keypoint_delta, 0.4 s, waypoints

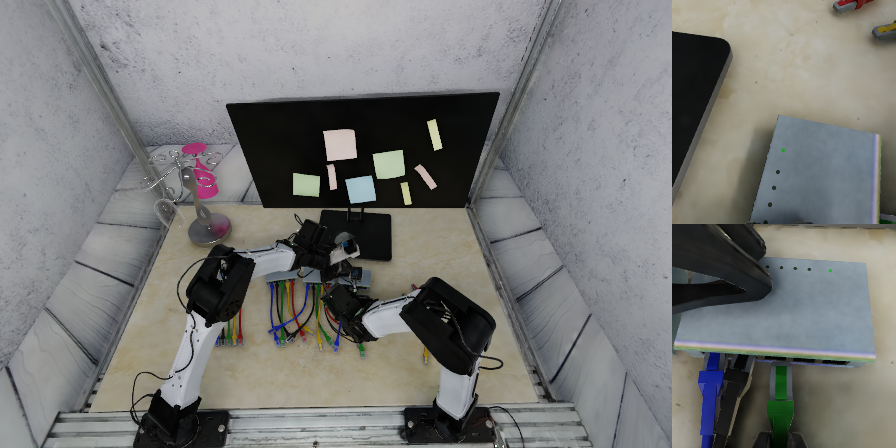R 49 855 468, 6 69 72, 100 0 -8, 6. L 35 839 561, 79 60 9, 10 1 -100, 14. Camera 877, 0 74 67, 100 1 0

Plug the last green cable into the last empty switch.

R489500505512500499501501498 L500508497496504491495506500
